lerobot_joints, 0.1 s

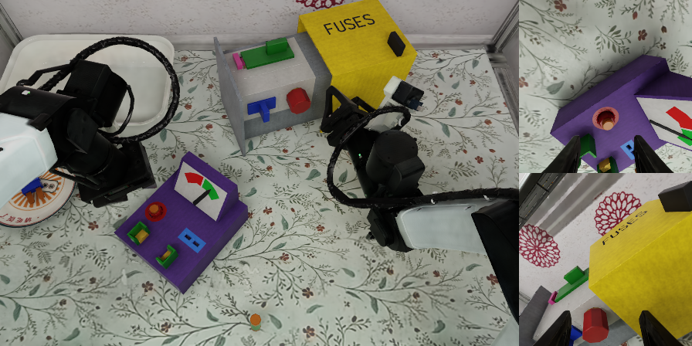R joints 22 107 41 63 11 38, 463 -149 164, 98 20 -2, 15 -79 -60, 60. L joints -14 95 76 -62 7 -37, 313 202 126, 14 -16 -98, 34 -92 20, 47. Camera 15 5 708, 49 -1 -87, -1 -100 0
{"right_j1.pos": 21.7, "right_j2.pos": 107.4, "right_j3.pos": 41.0, "right_j4.pos": 62.8, "right_j5.pos": 11.0, "right_j6.pos": 37.8, "right_grip.pos": 64, "left_j1.pos": -14.0, "left_j2.pos": 94.5, "left_j3.pos": 76.1, "left_j4.pos": -62.2, "left_j5.pos": 6.8, "left_j6.pos": -36.9, "left_grip.pos": 49}

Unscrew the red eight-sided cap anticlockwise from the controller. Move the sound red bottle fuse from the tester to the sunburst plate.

{"right_j1.pos": 26.3, "right_j2.pos": 117.3, "right_j3.pos": 42.3, "right_j4.pos": 73.7, "right_j5.pos": 9.2, "right_j6.pos": 43.3, "right_grip.pos": 64, "left_j1.pos": -17.0, "left_j2.pos": 90.8, "left_j3.pos": 71.3, "left_j4.pos": -55.1, "left_j5.pos": 1.2, "left_j6.pos": -32.8, "left_grip.pos": 49}
